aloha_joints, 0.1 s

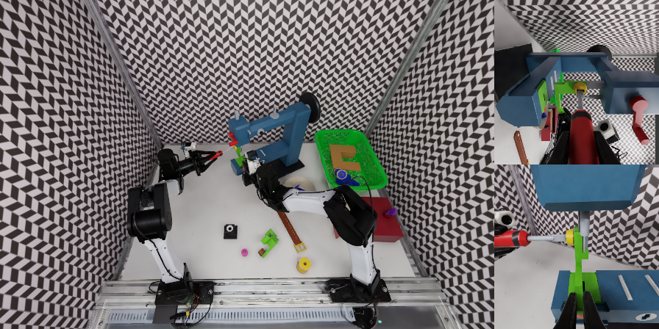R joints 47 117 73 35 18 3, 443 85 192, 87 46 -17, 47 -88 0, 9. L joints 9 109 60 48 73 -88, 458 216 226, 45 -89 0, 0 0 100, 22. Camera -120 72 884, 63 1 -78, -1 -100 -2
[0.157, 1.904, 1.049, 0.841, 1.267, -1.541, 0.24, 0.816, 2.035, 1.267, 0.605, 0.319, 0.054, 0.10]

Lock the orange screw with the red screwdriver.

[0.145, 1.906, 1.051, 0.846, 1.250, -1.545, 0.00, 0.816, 2.035, 1.267, 0.605, 0.319, 0.054, 0.00]
